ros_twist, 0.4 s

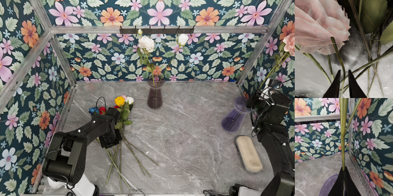R 401 -433 291, 95 -24 -19, -26 -96 -6, 3. L 268 245 28, 4 1 -100, 41 -91 1, 18. Camera -119 61 886, 63 0 -77, 0 -100 0

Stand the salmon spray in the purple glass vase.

right_twist: {linear: {x: 0.009, y: -0.021, z: -0.052}, angular: {x: 0.15, y: 0.06, z: 0.01}}
right_gripper: {position: 0.000}
left_twist: {linear: {x: 0.000, y: 0.000, z: -0.002}, angular: {x: 0.00, y: 0.01, z: 0.01}}
left_gripper: {position: 0.018}
